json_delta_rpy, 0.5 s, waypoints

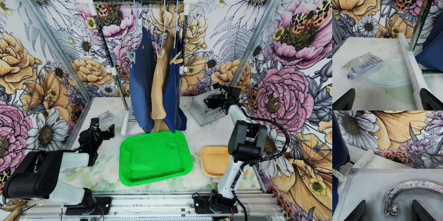R 558 -356 178, 78 39 -49, 45 -89 0, 66. L 397 305 107, 96 -3 -27, -2 -100 3, 93. Camera -64 -64 795, 65 -1 -76, -1 -100 0

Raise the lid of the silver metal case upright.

{"right": {"position": {"x": 2.1, "y": -1.0, "z": -15.2}, "rotation": {"roll": 0.5, "pitch": 1.9, "yaw": -0.5}, "grip": 0.58}, "left": {"position": {"x": 0.0, "y": 0.0, "z": 0.1}}}
